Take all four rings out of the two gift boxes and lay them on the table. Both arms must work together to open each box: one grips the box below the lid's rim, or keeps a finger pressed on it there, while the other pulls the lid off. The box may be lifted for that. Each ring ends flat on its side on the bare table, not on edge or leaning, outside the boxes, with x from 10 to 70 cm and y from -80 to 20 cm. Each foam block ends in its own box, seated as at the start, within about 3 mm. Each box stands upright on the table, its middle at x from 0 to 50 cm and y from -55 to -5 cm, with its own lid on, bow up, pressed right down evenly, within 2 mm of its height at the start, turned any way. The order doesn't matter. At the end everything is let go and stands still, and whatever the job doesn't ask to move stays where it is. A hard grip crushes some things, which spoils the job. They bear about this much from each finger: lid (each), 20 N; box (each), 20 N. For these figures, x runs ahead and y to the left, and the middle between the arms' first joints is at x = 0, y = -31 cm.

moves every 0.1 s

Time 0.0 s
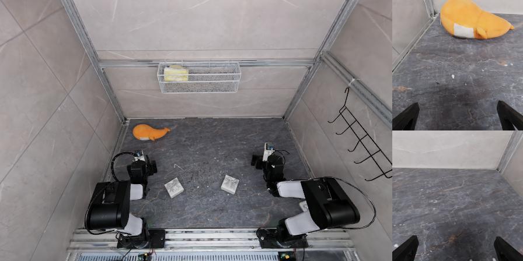C550 R586703378512537592599495489095 L422713371477550583597504524095

R491499494495494498500
R483497487490489495500
R476494482486484493500
R471493481485481492500
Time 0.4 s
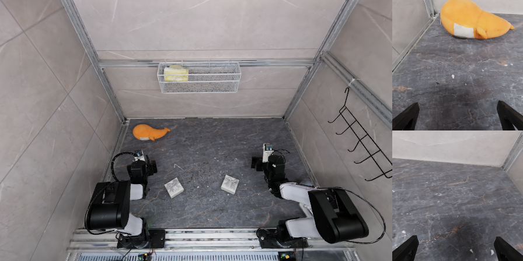C550 R584702375508542590599491495095 L422713371477550583597504524095

R468498481482479491500
R468503479480479491500
R469505477480479490500
R469504476480479491500
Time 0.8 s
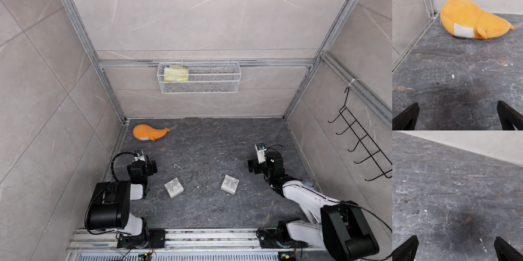C550 R574701369494558581597484519095 L422713371477550583597504524095

R470503475481479491500
R471502475481479491500
R471502474482479491500
R471502474482479491500
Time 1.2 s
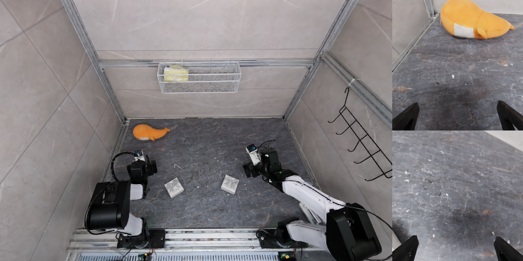C550 R566702363485572567589481541095 L422713371477550583597504524095

R471504473481479491500
R472506473481479491500
R473509472480479491500
R474509472480479491500
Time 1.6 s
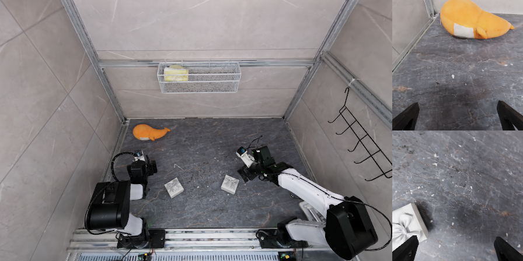C550 R558703357480583552579482558095 L422713371477550583597504524095

R474509472481479492500
R474508472481479492500
R475508472482481492500
R478507475484483493500
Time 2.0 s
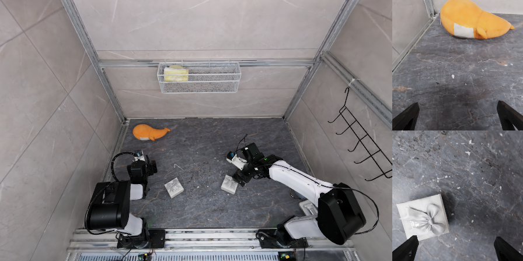C550 R549707350479593530563489577095 L422713371477550583597504524095

R483506478486485494500
R490503483490490496500
R491501486492491497500
R490500487492492498500
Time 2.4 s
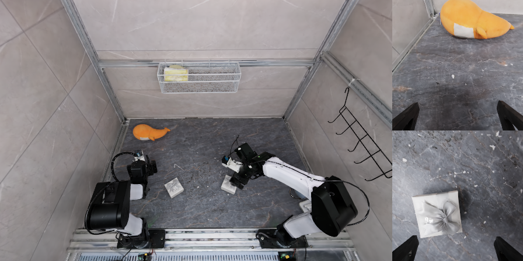C550 R546709346481596520555493583095 L422713371477550583597504524095

R489500489493492498500
R489500489493493498500
R490500489493493498500
R490500489493493498500
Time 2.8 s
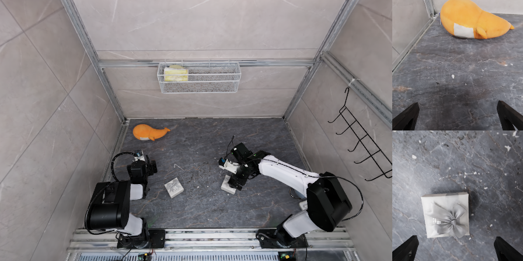C550 R544710344483598514550496587095 L422713371477550583597504524095

R491500490493493499500
R493499491494495499500
R495497493496496500500
R496496494497497500500
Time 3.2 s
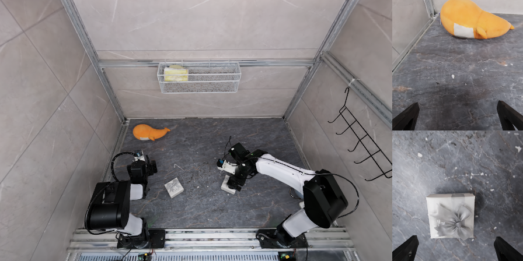C550 R543711343484598510547498588095 L422713371477550583597504524095

R496496495497497500500
R496496495497498501500
R496496495498498501500
R497498496
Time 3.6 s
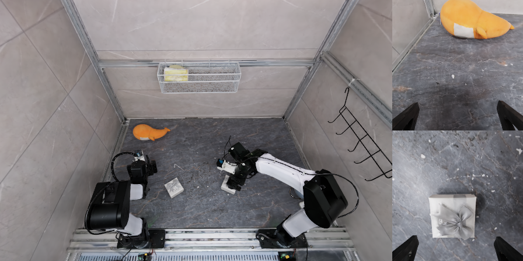C550 R542710343483598509546500589095 L422713371477550583597504524095

R498499497
R499499498
hold
hold
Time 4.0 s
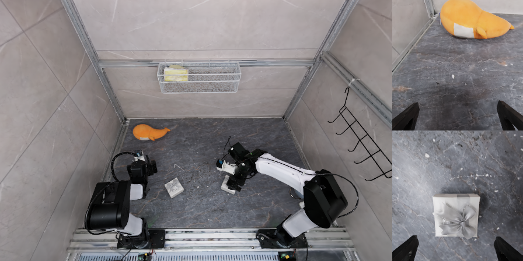C550 R541710342483598508545501589095 L422713371477550583597504524095

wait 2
R498509502
R496518502500499500500
R494527503
R493533502
R495529502500499500495
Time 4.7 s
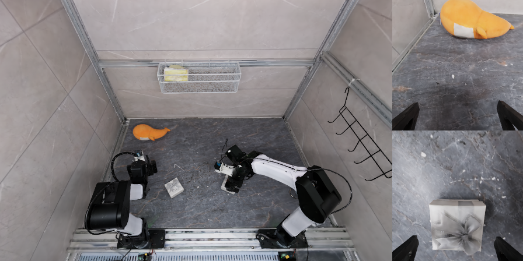C550 R540716342484598506544502590094 L422713371477550583597504524095

R497523502501500501495
R498515503502500501495
R500511501501500501495
R500508500501500500495
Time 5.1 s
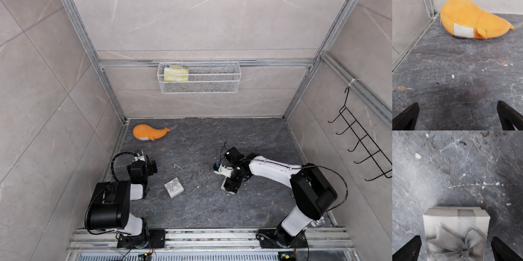C550 R539720343483598508544501590087 L422713371477550583597504524095

R501508499500500500495
R502507498500500499495
R503507497499501499495
R503507497499501499495
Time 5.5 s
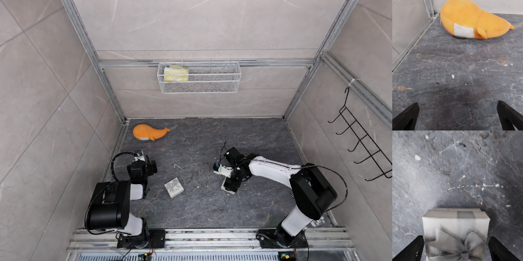C550 R539720343482598508544501590080 L422713371477550583597504524095

R503506498499501499495
R502504499500501500495
R501502500500501500495
R501500501500500500495
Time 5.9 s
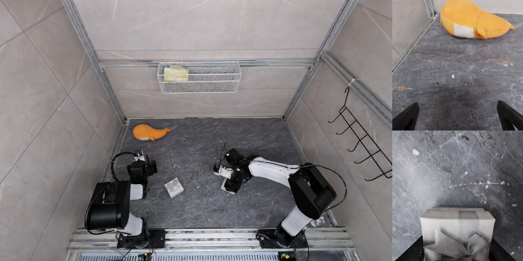C550 R539722342483598507544501590074 L422713371477550583597504524095

R500499501500500500495
R500499501500500500495
R500499501500500500495
R500499501500500500508
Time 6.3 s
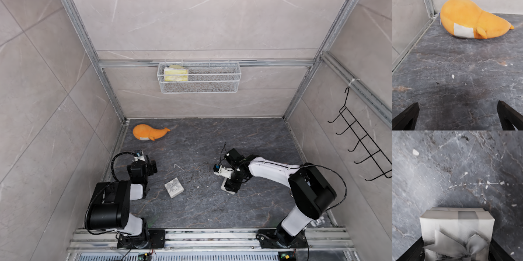C550 R539722342483598507544501590073 L422713371477550583597504524095

R501490501498503502500 L514496496500505500500
R501481501495506504500 L529493492501510499500
R500472501493508507500 L541490488501514499500
R499474502494507506500 L531492489501511499500
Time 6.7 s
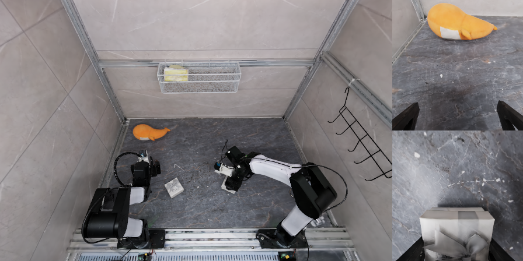C550 R540719343481598504548506588073 L431710369485549586599503515095

R499477500493507508500 L530494488499511499500
R499479497492508509500 L533497486498512500500
R500479498491510510500 L542495484499515500500
R498481499493508508500 L530497487499511500500
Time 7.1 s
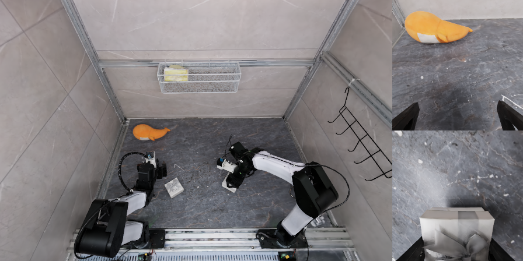C550 R541715343475597498554515583073 L442707366498547588600502502095

R497481500493508509500 L529498487498511500495
R497482499492508510500 L532498486498512500495
R498482500491510511500 L541495483499515500500
R498485500493508509500 L530497487499511500500
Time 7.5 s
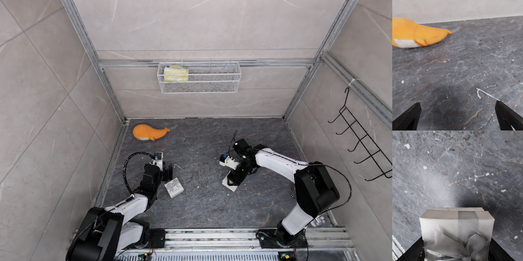C550 R541713344469595494559524577073 L452705363508547588599502490091

R496485499492508509500 L528498486499510500500
R496485499491508510500 L531499485498511500500
R497485500490510511500 L540495483499514499500
R498488500492508509500 L528495487500510499500
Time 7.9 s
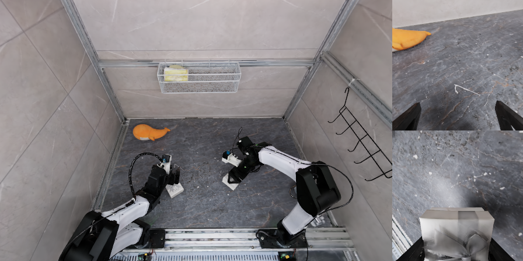C550 R541710344460591491564535569073 L464703358523547585596501474091

R497489498491508508500 L527494488500510499500
R496488499490508509500 L531493487500511499500
R497487500489510510500 L541490484501514498500
R497489500491508509500 L530490489502510498500
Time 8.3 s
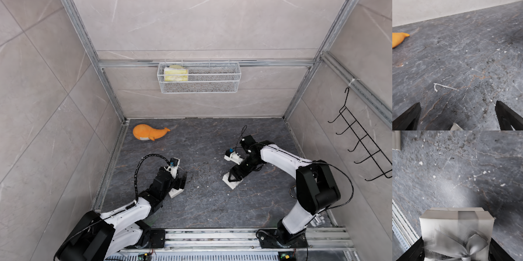C550 R542708345454588487567544560073 L475704353534548581592501460091

R497488499491508509500 L529487491502509498500
R496487499490508510500 L532486489503510498500
R497486500489510511500 L541485485503513497500
R497488500491508509500 L530487490503509498500
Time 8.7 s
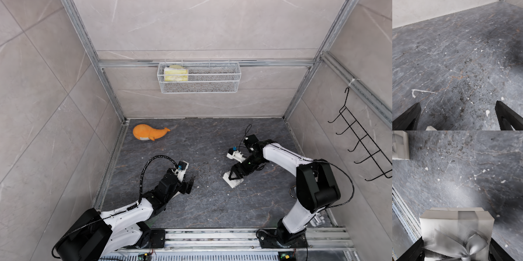C550 R542707345447583485568553550073 L485702347546548575585500448091

R496490499494505507500 L528489491502508498500
R495491498496502505500 L532488490503509497500
R496492498497501504500 L540488485503512497500
R497493499498501503500 L530488490503508497500
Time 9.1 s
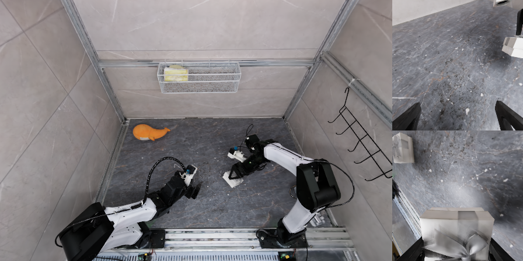C550 R542706345444581484568556547073 L495702341555548568578500437091

R497493499498501503500 L530486491504508496500
R498494500 L534484489504509495500
R498496500 L542485484504512495500
R499498500 L532485490504508495500
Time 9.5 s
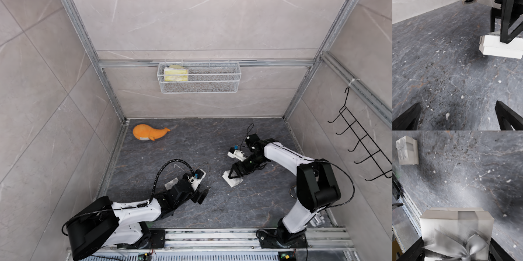C550 R541705345442580483567559546073 L504702336563548562570500429091

L533485491504508495500
L536485490504510495500
L542486486504512495500
L534486490503510495500
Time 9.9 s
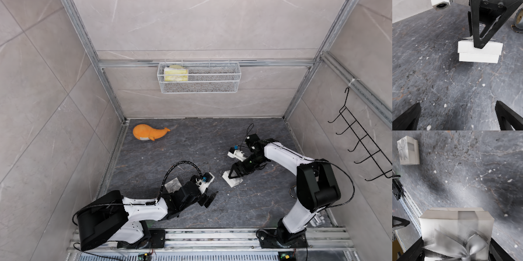C550 R541704344442579483567559545073 L514702331569547555563500422091

L530488499503506495500
L526490507503503496500
L526492510503503496500
L523492509503503496500
